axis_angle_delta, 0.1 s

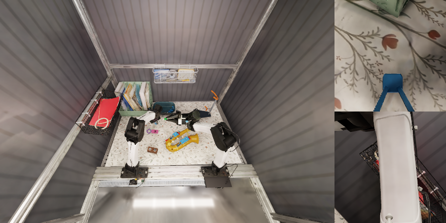R 285 47 312, -22 96 18, 63 1 77, 11. L 460 192 53, 41 23 -88, 53 -85 2, 31. Camera -125 54 897, 63 0 -77, -1 -100 -1

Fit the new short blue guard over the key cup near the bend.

right position: 0.0 0.0 0.0; rotation: -0.29 0.19 0.94 0.1; gripper: 0.0
left position: -0.2 -1.2 4.7; rotation: -0.98 -0.20 0.08 13.3; gripper: 0.0
